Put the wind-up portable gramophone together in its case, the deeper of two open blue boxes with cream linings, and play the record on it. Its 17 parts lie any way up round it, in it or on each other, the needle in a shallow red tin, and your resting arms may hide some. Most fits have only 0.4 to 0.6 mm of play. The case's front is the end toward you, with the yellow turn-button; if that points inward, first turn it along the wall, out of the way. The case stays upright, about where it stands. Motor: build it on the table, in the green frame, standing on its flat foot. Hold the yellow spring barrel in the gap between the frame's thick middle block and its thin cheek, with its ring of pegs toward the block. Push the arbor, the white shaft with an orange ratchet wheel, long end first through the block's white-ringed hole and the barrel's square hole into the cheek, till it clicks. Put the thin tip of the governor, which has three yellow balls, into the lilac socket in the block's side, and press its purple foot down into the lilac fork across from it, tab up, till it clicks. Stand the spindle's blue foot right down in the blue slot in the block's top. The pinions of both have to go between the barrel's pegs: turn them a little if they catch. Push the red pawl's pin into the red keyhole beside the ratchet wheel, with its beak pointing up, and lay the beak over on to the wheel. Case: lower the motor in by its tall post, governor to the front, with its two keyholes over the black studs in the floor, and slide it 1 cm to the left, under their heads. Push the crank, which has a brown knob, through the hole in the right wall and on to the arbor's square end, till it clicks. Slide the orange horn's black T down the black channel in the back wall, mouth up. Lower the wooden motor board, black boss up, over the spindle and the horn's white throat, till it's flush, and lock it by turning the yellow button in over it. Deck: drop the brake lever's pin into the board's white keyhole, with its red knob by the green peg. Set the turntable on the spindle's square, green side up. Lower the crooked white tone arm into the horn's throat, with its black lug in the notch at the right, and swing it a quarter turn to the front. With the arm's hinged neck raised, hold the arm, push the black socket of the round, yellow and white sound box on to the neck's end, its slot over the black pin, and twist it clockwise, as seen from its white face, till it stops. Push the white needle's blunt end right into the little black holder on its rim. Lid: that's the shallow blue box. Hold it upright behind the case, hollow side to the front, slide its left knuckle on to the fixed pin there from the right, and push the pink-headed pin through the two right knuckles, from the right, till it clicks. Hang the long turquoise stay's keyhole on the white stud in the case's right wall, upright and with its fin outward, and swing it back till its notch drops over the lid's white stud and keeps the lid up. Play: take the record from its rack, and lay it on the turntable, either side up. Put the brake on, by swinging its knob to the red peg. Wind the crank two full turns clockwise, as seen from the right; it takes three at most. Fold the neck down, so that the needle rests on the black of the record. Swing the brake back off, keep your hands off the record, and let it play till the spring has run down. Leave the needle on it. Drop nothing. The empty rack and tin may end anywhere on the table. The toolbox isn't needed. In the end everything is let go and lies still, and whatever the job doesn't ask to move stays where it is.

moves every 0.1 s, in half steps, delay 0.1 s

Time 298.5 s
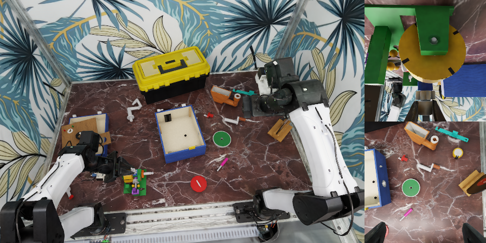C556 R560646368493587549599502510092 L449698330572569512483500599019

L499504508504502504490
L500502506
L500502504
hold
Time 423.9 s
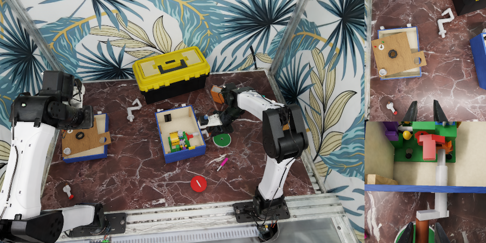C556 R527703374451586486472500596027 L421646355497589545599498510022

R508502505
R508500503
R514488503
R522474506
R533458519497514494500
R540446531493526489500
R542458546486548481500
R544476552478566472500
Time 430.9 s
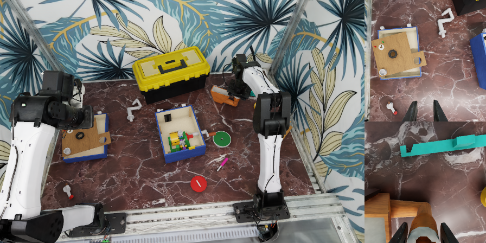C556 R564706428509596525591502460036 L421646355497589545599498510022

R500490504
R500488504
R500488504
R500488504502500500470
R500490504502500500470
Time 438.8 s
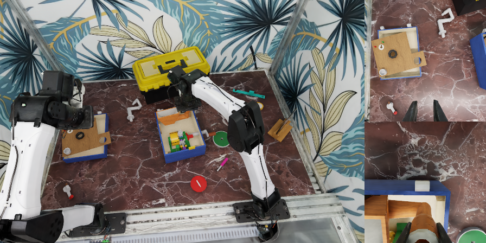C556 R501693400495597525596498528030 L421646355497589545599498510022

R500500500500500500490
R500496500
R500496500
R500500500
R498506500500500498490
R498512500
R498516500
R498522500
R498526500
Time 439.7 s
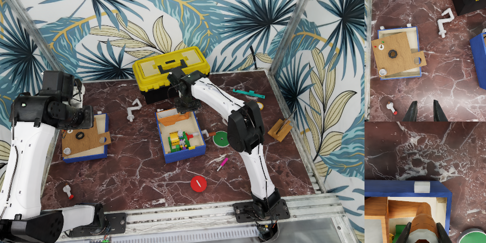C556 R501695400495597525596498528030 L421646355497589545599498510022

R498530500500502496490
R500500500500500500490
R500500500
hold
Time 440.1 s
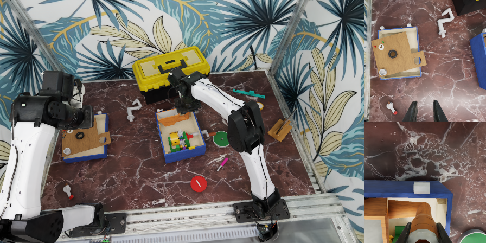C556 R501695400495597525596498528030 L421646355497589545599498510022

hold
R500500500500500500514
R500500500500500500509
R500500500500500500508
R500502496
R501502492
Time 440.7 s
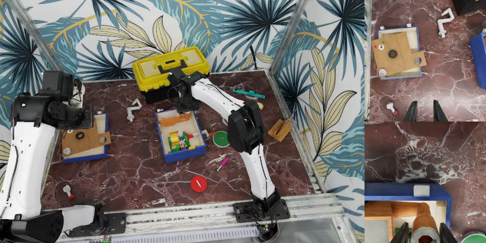C556 R501695401495596527596497528039 L421646355497589545599498510022

R501502492
R501502492
R501502492
R501502492
R503500484
R506498474
R507494468
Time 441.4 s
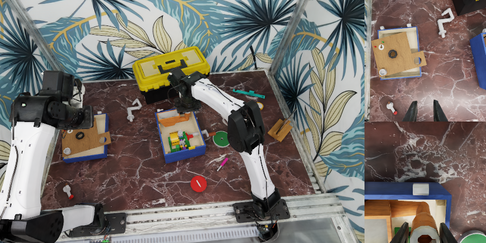C556 R501696400496597525596497528039 L421646355497589545599498510022

R502480470
R498458478507500507500
R497450486511500509500
R497452490511502511500
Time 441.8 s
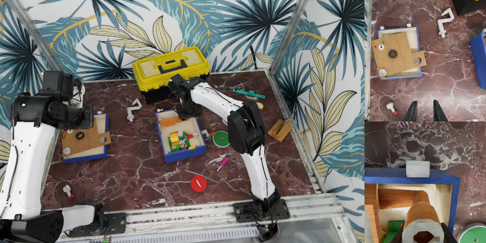C556 R503700394499598521596495528039 L421646355497589545599498510022

R497458488509502509500
R497462488509500509500
R495464492509500509500
R492464495509500509500
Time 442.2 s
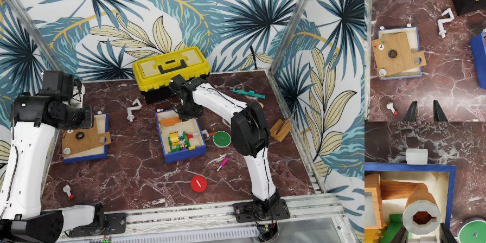C556 R504698392499598521596495528039 L421646355497589545599498510022

R490464501509500509500
R492466503509500507500
R492466501509500507500
R492466503509500507500
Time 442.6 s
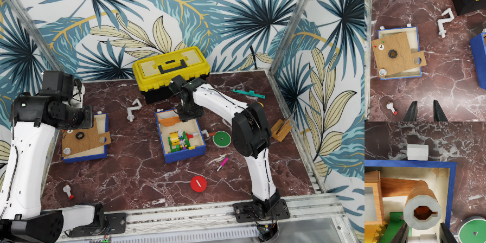C556 R504698391498598521596496528039 L421646355497589545599498510022

R494470503509500507500
R496480504506500504500
R500494502
R500504500
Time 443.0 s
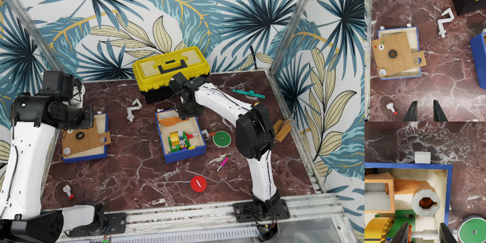C556 R503693392495597525596498528039 L421646355497589545599498510022

R500506500
R500506500
R500506500
R500506500
R500506500
R500506500
R500506500
R500506500
R500504500
R500504500
R500504500
R500504500
R502504500
R500504500
R500504500
R500504500
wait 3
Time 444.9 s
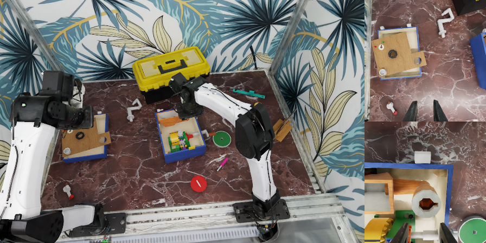C556 R503693392495597525596498528039 L421646355497589545599498510022

hold
R492476503502502504500
R483452507503504506500
R444436521512512523462
R411434531519518536462
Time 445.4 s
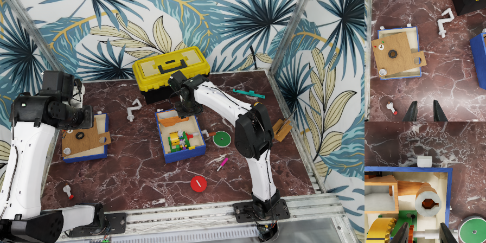C556 R501690393493596527596499527027 L421646355497589545599498510022

R387448533518524548485
R368458537519526558500
R401488532514520547500
R436510527509514535500
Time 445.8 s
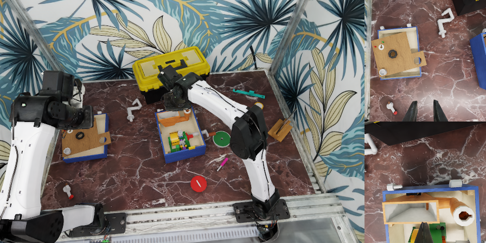C556 R486683397479590538597515518000 L421646355497589545599498510022

R466512519506508523500
R481510512503504514500
R485498511503502510500
R487494509503500508500
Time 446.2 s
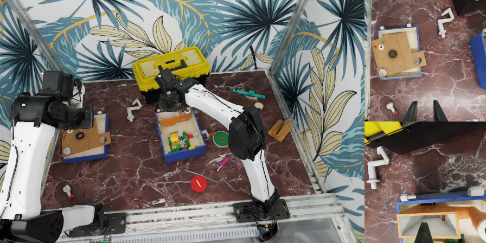C556 R481685399473587541596523514000 L421646355497589545599498510022

R491496507501500508500
R492496505501500506500
R494498503
hold
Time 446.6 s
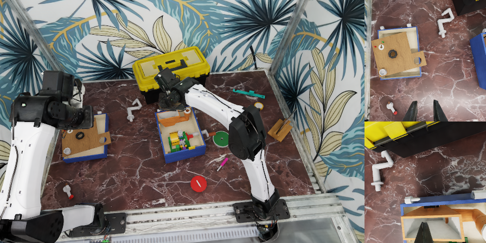C556 R480684400471586542596525514000 L421646355497589545599498510022

hold
hold
hold
hold
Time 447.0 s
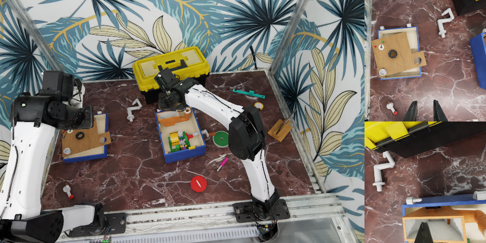C556 R480684400470586542595526514000 L421646355497589545599498510022

hold
R502506502
R500510502
R500516504
R498518504
R498518506
R496516506
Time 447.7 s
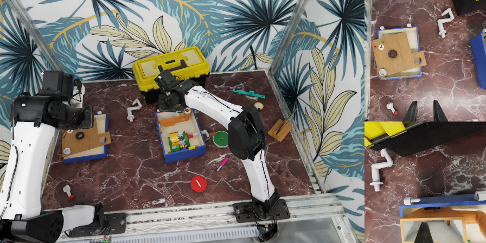C556 R480686400470586542596526514000 L421646355497589545599498510022

R496516506
R496520504500498500500
R498524504
R498522506
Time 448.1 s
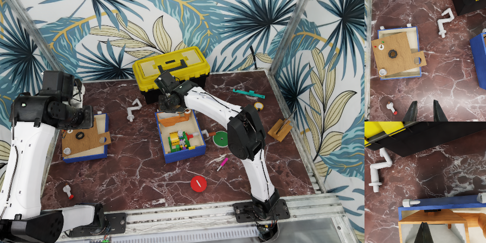C556 R479688400470586542595527514000 L421646355497589545599498510022

R496520504
R498518504
R498518504
R498520504
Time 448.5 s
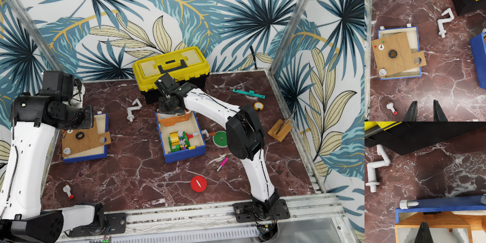C556 R479691400470586542595527514000 L421646355497589545599498510022

R498520504
R500522504
R500522502
R500524502
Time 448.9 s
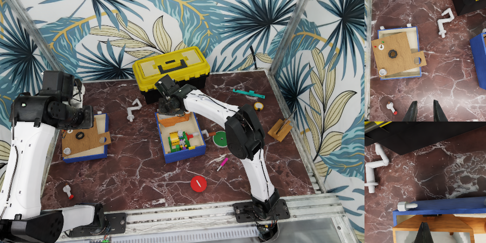C556 R479693400469585542595527514000 L421646355497589545599498510022

R502524502
R502524500
R502526502
R502524502
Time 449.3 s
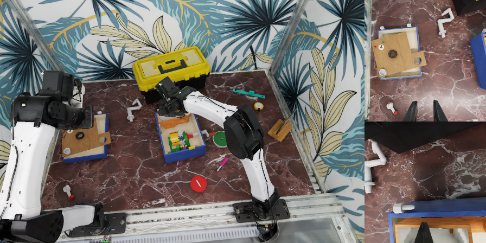C556 R479695400469586542595527514000 L421646355497589545599498510022

R500516504
R500510504
R500506504
R500504504
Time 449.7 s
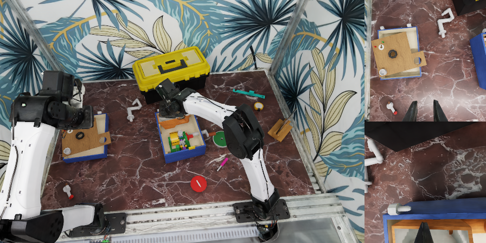C556 R479697400470586542595527514000 L421646355497589545599498510022

R500506502
R502506502
R502504502
R502504500
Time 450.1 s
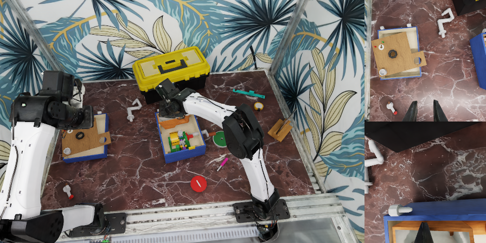C556 R479697400469585542595527515000 L421646355497589545599498510022

R502504500
R502504500
R502504500
R502504500
R502504500
R502504500
R502504500
R502504500
R502504500
R502504500
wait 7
R502488498 L489512515493514507500
R504472496 L477526530487526517500
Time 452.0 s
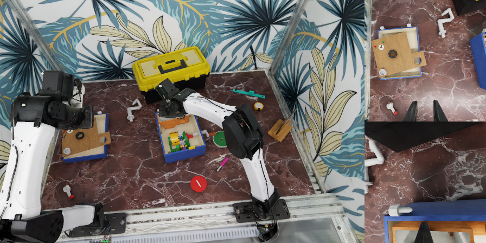C556 R479697400469585542595527515000 L421646355497589545600498509022

R504446494 L461548553478546526500
R507420491 L446560566473560532500
R533390495 L436568571471574534534
R556370497506500500500 L432570569471582532535
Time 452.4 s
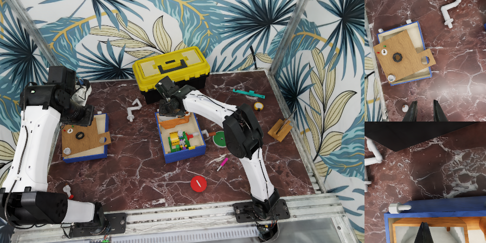C556 R480695400471587540596525514000 L414655362494594532599510490030

R603360495508502497500 L427576562472588526518
R631336493514500497500 L423580556470592522500
R644324482518500500500 L420588548471594516500
R651336468516498497500 L420594542471596510500
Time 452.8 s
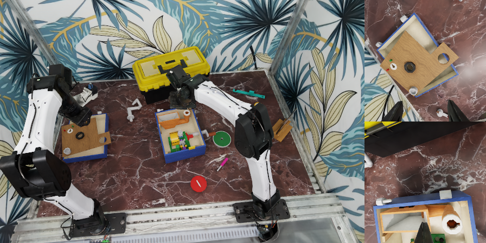C556 R495683402477588541597520511000 L402670371492598516586515451056

R651364448513496493500 L419602527472598502500
R648386436509494489500 L416606521472598498500
R645400420507494489500 L435586511478584494500
R644400410507494489500 L453566506485570493500
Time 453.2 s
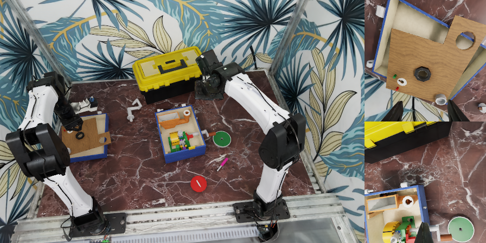C556 R521666399482587545598515509000 L388688375494600502557505418056

R639406395507494489500 L482530502493548491500
R636410385507494489500 L496508504499528494500
R627424370507494489500 L502500500500516494500
R622436360505494486500 L504502496499508494500
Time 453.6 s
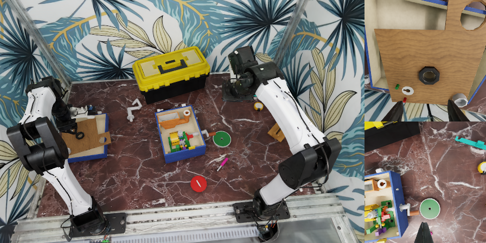C556 R544654387489588547599508507000 L383694375495600500538502407056

R591452375505494488500 L504502494497504492500
R563464395505492490500 L504502494497502492500
R528478432502492496500 L505502492497500494500
R512486457502492498500 L505504492496500496500
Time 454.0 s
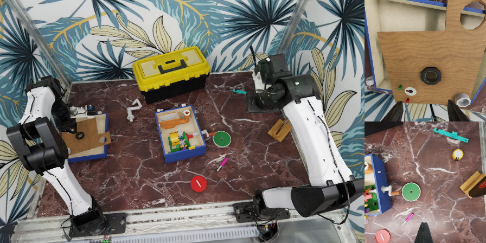C556 R560648372495588548600502506000 L383693376496600501535502406056

R500486474504494500500 L505506492494500496500
R498484478506494502500 L502506494
R498482480508496505500 L500504496
R496482480508498505500
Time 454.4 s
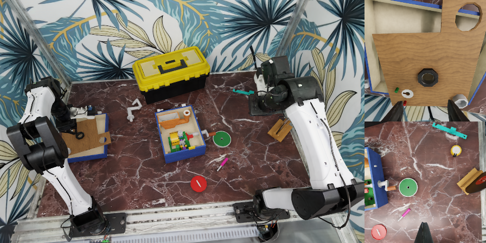C556 R561649370496589546600500508000 L384694375498600498535499406056

R498482482508498503500 L498496500
R497484488506498502500 L500496502
R499492494 L500496502
hold
